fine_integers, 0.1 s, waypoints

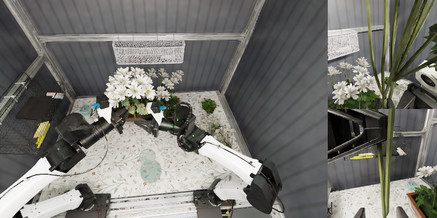R 236 43 369, 23 97 2, 97 -23 1, 30. L 236 67 448, 69 -73 6, -73 -69 -1, 4. Camera -123 -39 880, 63 -3 -78, -3 -100 2
23626,4295,36945,-13606,-10796,-13957,3043,23553,6734,44798,16796,-7287,17897,431

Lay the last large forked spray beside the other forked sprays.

24256,5276,37545,-13464,-10660,-14410,3020,23553,6734,44598,16823,-7248,17748,288
